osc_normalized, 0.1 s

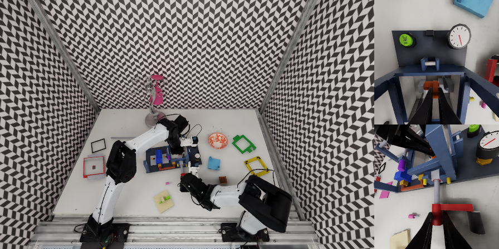R 232 -40 30, 64 42 -64, 14 -89 -44, 20. L 371 -17 55, 2 -20 -98, -99 -17 1, 9. Camera -107 -60 880, 63 0 -77, 0 -100 -1

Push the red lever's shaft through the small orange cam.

[0.009, 0.004, 0.002, -0.096, -0.013, 0.004, 0.80, 0.000, 0.000, 0.000, 0.000, 0.000, 0.000, 1.00]
